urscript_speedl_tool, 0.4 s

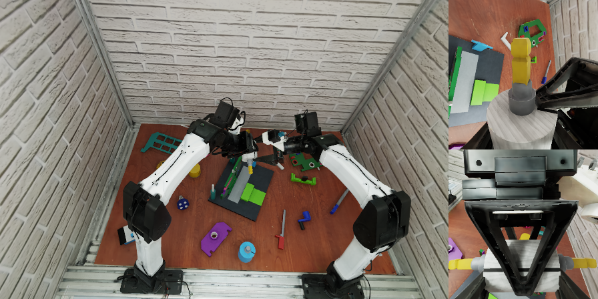R 132 613 476, -94 34 7, -3 -30 95, 66. L 108 621 478, 68 70 24, 74 -65 -18, 53. Camera 905, 3 79 61, 100 -4 0

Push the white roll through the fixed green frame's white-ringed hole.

speedl(in_tool([0.000, 0.000, 0.000, 0.00, 0.00, 0.00]), a=5) # right
rq_move(33) # right
speedl(in_tool([-0.002, -0.002, 0.000, 0.00, -0.02, 0.01]), a=5) # left
rq_move(143) # left
